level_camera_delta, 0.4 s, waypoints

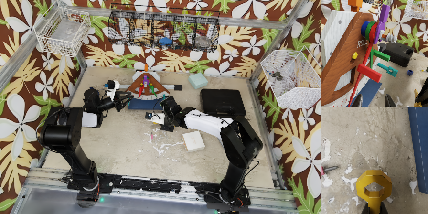R 29 811 467, -35 86 38, 15 -35 93, 12. L -133 702 554, 88 4 48, 47 -20 -86, 29. Camera 876, 2 82 57, 100 -3 0

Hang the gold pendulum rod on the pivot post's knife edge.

R475450525523530532488 L500500500500500500501
